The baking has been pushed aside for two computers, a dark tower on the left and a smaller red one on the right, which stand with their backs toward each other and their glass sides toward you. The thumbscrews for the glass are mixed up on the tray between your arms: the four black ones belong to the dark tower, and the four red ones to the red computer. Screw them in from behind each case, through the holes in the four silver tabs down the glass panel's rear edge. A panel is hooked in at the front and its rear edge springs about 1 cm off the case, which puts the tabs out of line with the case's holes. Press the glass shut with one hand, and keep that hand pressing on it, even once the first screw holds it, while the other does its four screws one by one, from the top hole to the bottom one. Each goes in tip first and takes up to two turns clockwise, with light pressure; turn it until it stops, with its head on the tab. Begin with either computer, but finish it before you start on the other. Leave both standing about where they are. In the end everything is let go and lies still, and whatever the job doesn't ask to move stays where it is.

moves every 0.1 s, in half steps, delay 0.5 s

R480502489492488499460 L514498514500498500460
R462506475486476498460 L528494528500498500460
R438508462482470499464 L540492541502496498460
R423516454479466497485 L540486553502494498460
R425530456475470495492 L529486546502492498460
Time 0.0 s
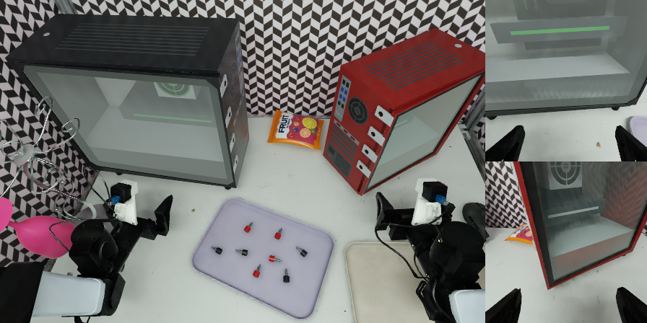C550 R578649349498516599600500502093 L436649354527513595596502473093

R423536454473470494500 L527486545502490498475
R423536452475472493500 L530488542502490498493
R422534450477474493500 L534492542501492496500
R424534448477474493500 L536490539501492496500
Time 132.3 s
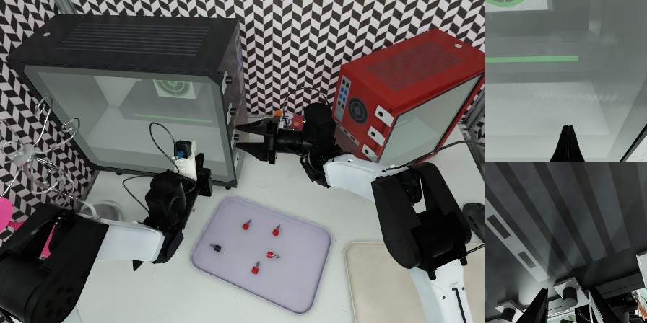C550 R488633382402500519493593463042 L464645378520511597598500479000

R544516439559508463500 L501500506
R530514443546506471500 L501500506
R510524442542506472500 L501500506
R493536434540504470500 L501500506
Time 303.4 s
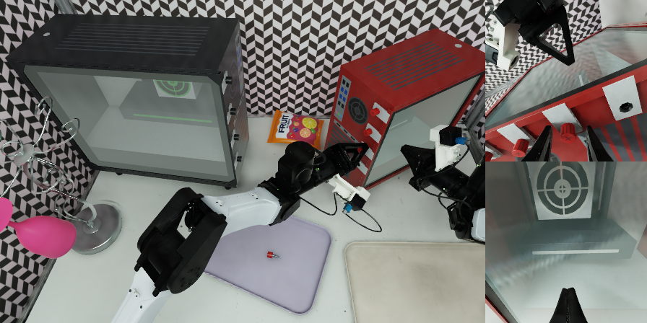C550 R586644377454510588589501546000 L560638373588501547479590538038

L503496495349508418500
L502496498347506419500
L502496498347506419500
L502496498347506419500
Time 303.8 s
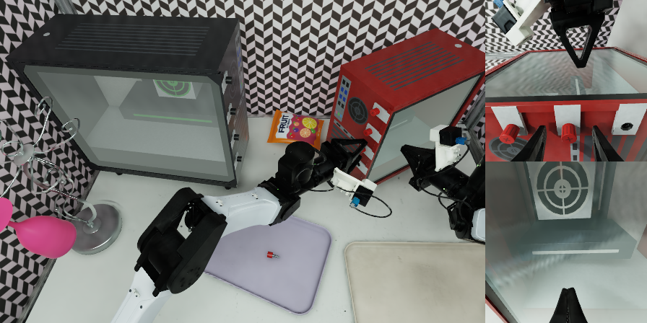C550 R586644377454510588589501546000 L560638373588500547503600494047

L502496498347506419490
L502496498347506419490
L502496498386506439495
L502494498428504460500
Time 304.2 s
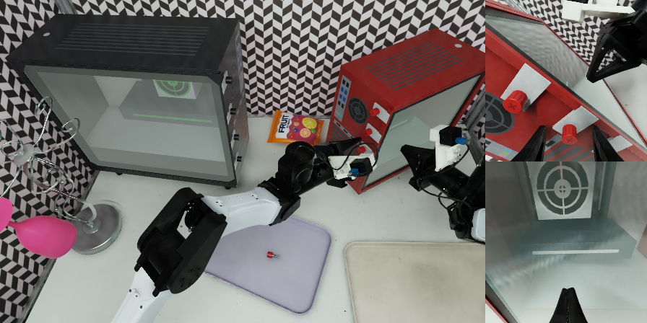C550 R586644377454510588589501546000 L560639373589500546535566433047

L502494498460504477500
L502494498478504487500
L502494498487504492500
L504494497493504495500
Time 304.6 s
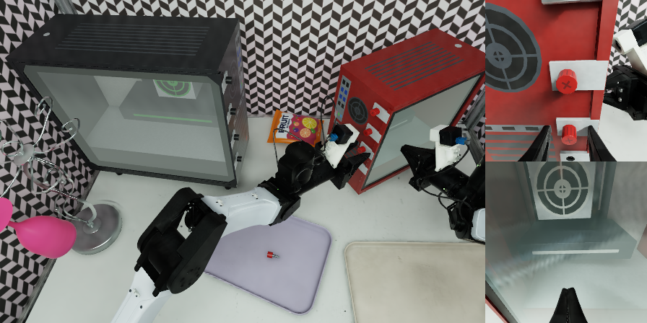C550 R586644377454510588589501546000 L560639373588500547547494412038

L502494498495502497500
L502494498
L500494500
L500494500
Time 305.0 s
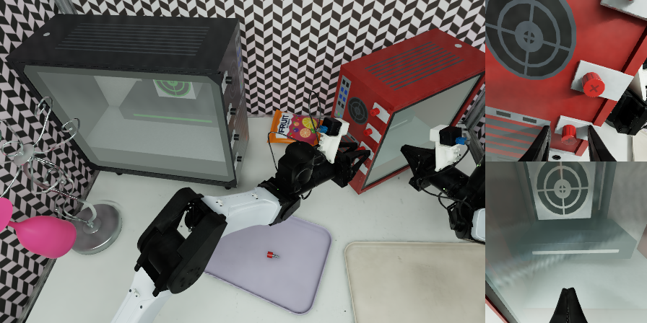C550 R586644377454510588589501546000 L560639373588500547545470416038

L500494500
L500494500
L500494500
L502494502502500500468
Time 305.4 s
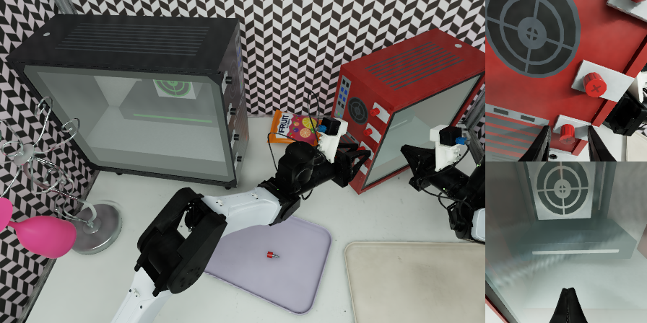C550 R586644377454510588589501546000 L560639372589500546543466417038

R498500502 L502494502502500500468
L502494502502500500486
L504494501502500500494
L504494501541500520494
L504494501580498539494
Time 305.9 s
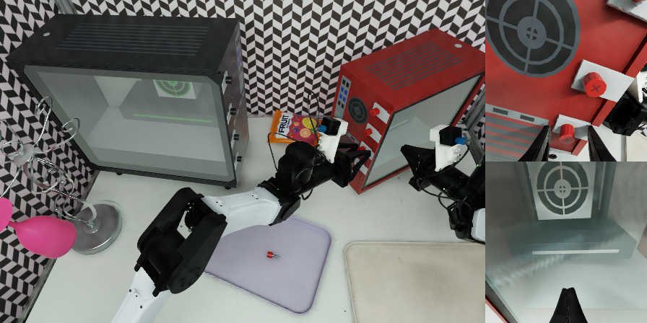C550 R586644377454510588589501546000 L560639372589500546543465417030

L503494504613498555490
L503494504630496564490
L503494504639496569490
L503494504648496572490
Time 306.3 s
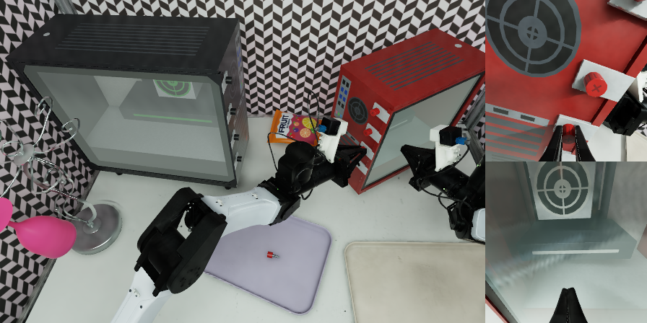C550 R586644377454510588589501546000 L560639372589500546543467416013

L501494506654496573490
L501494504656496577490
L503494504661496578490
L502492502667496581490
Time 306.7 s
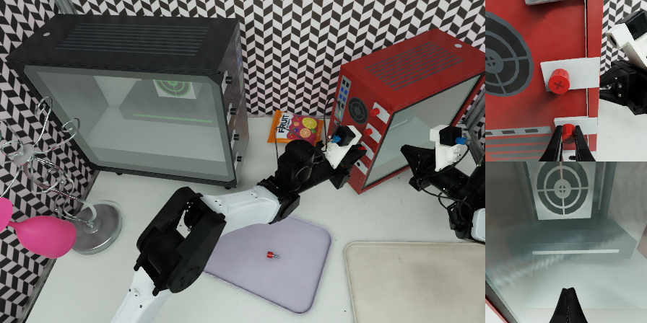C550 R586644377454510588589501546000 L560639373589501545544517412013

L502494502674496587490
L504492501678498588490
L504494499652498576490
L504494499630498564490
